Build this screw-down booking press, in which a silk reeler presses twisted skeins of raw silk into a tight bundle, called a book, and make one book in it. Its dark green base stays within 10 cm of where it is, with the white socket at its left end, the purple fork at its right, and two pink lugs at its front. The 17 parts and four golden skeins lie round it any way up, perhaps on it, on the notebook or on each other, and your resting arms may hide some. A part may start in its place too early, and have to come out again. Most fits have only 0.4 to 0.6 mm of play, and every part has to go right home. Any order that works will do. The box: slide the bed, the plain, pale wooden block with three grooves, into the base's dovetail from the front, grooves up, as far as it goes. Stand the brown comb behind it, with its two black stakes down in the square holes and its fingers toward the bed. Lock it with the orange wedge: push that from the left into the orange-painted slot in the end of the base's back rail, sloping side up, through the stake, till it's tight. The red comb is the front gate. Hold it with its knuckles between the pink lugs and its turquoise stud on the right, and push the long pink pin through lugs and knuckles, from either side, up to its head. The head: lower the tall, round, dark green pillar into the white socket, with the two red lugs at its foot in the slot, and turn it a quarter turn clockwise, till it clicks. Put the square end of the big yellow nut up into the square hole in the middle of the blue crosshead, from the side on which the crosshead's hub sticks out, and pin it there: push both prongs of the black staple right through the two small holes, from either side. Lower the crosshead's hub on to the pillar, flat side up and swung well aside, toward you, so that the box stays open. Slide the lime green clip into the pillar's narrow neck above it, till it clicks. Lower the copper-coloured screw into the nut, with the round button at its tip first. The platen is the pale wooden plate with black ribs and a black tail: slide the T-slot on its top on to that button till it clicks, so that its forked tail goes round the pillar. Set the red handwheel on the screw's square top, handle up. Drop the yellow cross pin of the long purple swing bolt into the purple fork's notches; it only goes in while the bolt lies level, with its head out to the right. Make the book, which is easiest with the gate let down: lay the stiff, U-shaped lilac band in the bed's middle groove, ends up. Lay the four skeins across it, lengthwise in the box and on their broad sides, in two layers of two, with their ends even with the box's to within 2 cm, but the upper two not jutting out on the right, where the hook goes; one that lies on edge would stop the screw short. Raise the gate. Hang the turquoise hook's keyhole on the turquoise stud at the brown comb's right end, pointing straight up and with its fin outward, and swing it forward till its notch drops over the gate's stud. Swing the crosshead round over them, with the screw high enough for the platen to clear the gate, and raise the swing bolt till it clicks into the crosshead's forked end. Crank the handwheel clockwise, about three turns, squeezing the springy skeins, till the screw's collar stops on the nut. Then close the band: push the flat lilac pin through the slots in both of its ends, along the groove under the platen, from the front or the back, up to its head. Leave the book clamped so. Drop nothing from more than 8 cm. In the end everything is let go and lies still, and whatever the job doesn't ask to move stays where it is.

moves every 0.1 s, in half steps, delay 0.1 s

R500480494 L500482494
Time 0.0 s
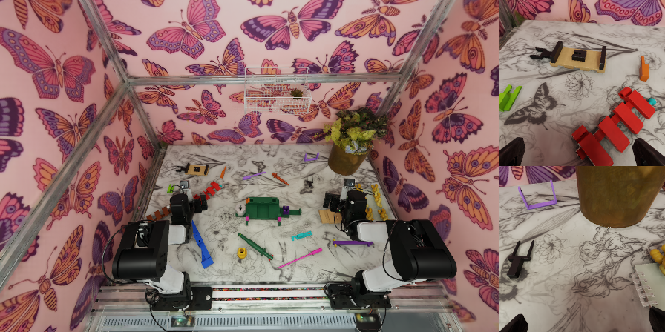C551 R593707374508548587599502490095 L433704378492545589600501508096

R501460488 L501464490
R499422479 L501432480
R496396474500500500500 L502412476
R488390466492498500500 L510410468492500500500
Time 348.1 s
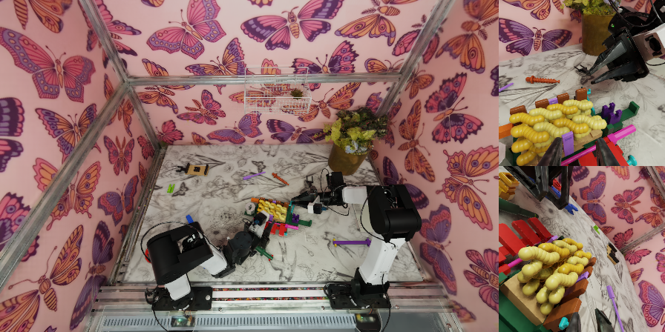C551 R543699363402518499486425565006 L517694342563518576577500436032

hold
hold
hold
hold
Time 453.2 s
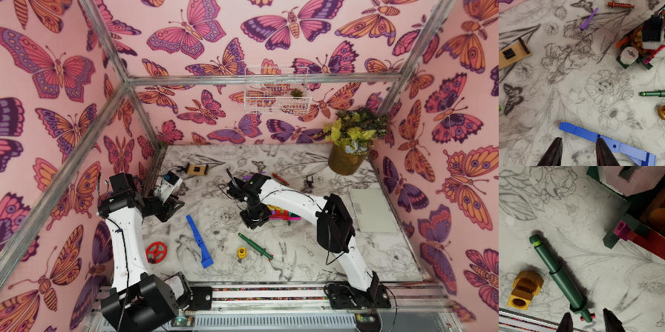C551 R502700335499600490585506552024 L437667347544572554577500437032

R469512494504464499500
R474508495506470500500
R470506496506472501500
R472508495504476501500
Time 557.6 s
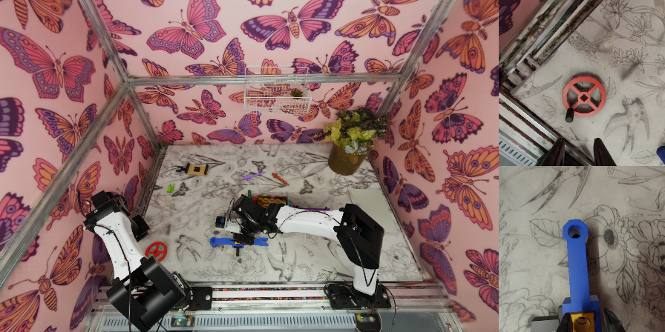C551 R483704328444583502504500600024 L399688320488599510571501571028

R470504496497494512500
R473500493497494512500
R475494494497494512500
R475490494498494514500
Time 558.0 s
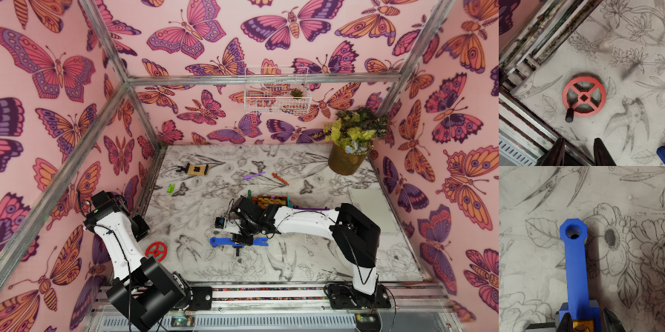C551 R483707328444583502504501600024 L399688320488599510571501571028

R475490494497494512500
R475490492497494512500
R481494493498494510500
R485494494498496508500
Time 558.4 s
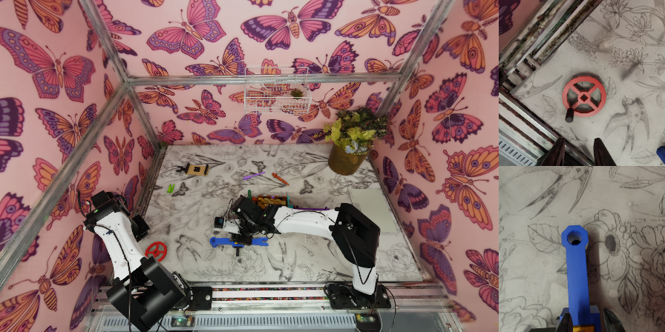C551 R481706328442581501503501600024 L399688320488599510571501571028

R489494495
R495498497
hold
hold
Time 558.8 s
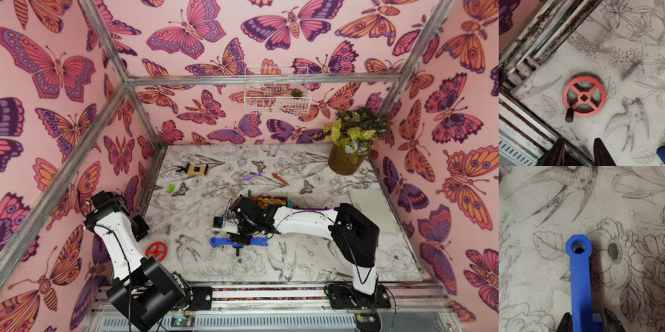C551 R479705328439579500501502600024 L399688320488599510571501571028

hold
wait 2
R493510496500500498516
R485520494500498500516
R476528496500498500508
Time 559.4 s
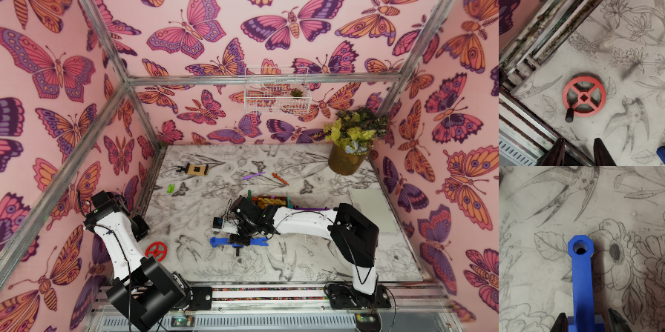C551 R479706327439579499501502600035 L399688320488599510571501571028

R473526501
R478512505
R480504507
R480502507
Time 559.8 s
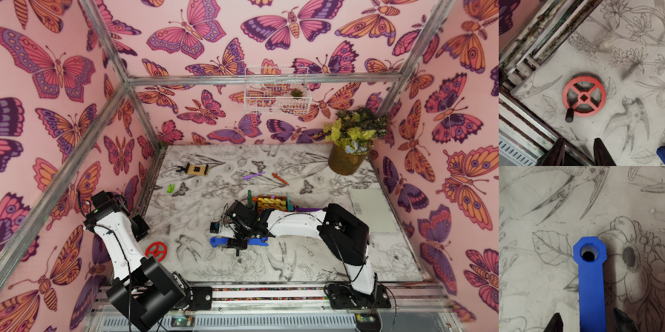C551 R476712326441580497499503600039 L399688320488599510571501571028

R479506509
R484506506
R488506507
R488504507
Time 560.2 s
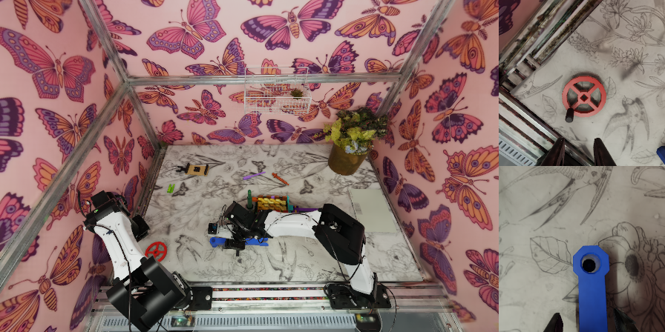C551 R474714326440580497498502600039 L399688320488599510571501571028

R483504508
R483508508
R488506507
R492500508
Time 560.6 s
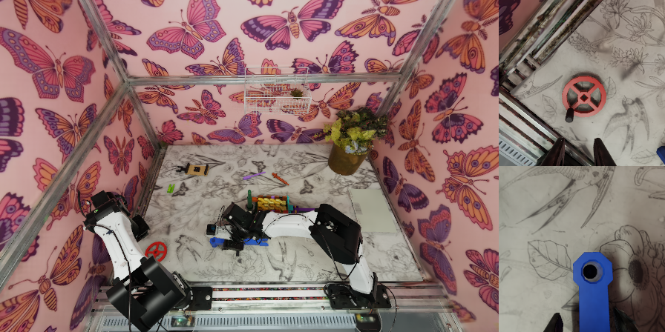C551 R472716326440580497498502600039 L399688320488599510571501571028

R496496509
R496494509
R496496509
R496496509
R498496508
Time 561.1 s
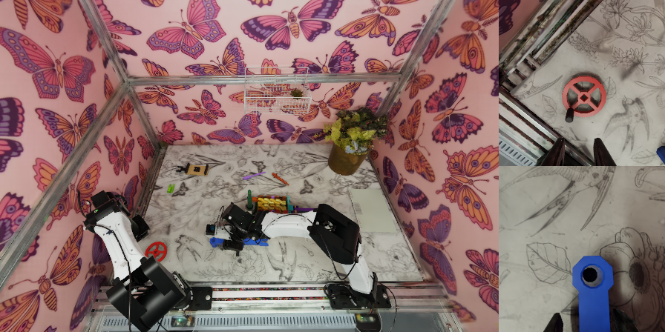C551 R472716326439579497498502600039 L399688320488599510571501571028

R500500506
R501500504
hold
hold
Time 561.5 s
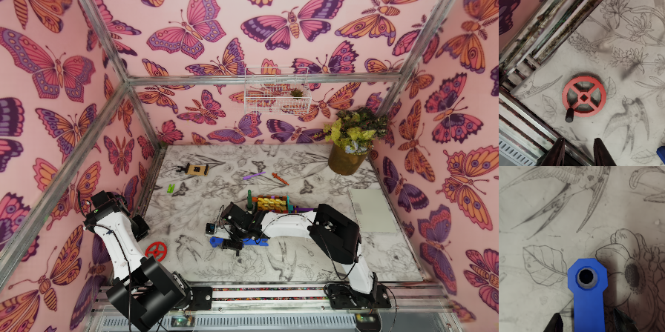C551 R471715327439579498500502600039 L399688320488599510571501571028

hold
hold
R500500500500500500460
R500500500500500500460
